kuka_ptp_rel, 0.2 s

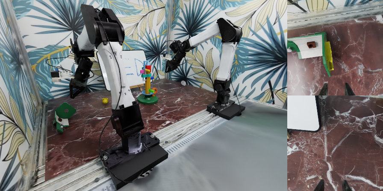R joints 4 90 66 -26 -1 -2, 426 -271 159, 62 6 -78, 10 -99 0, 23. L joints 5 110 87 -58 -27 -75, 390 413 117, 10 48 -87, 98 -17 2, 20. Camera -301 462 349, 77 -53 -36, -57 -82 0

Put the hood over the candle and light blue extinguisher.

R: PTP_REL {A1 -5.61, A2 3.85, A3 1.02, A4 0.74, A5 3.05, A6 -8.35}
R: GRIP(22.8)
L: PTP_REL {A1 0.48, A2 0.66, A3 0.30, A4 -0.02, A5 -0.58, A6 -1.22}
L: GRIP(19.6)
